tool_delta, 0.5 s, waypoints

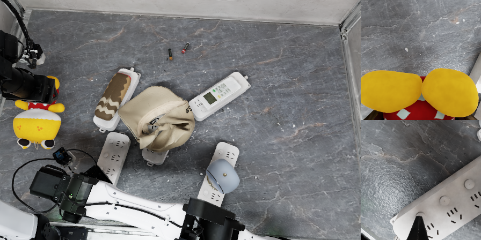R -238 781 106, -20 94 28, 77 -3 64, 0. L -386 724 341, 2 98 21, 99 0 -10, 71. Camera 841, 0 94 34, 100 0 0

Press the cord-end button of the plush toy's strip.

R489501519498498499500 L500500500500500500489
